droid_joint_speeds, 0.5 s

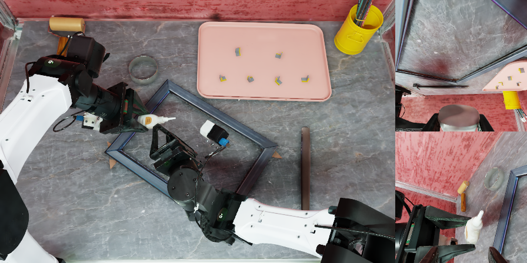R joints 65 102 49 38 39 78, 297 74 173, 89 41 -19, 0 -43 -90, 44. L joints -11 104 83 -58 38 -104, 343 127 143, 2 -63 -78, 100 -1 3, 34. Camera 15 13 836, 40 -1 -92, 0 -100 1

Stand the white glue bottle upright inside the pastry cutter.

[0.00, 0.00, -0.01, 0.00, 0.00, 0.00, 0.49, 0.00, 0.00, 0.00, -0.01, 0.00, 0.01, 0.67]
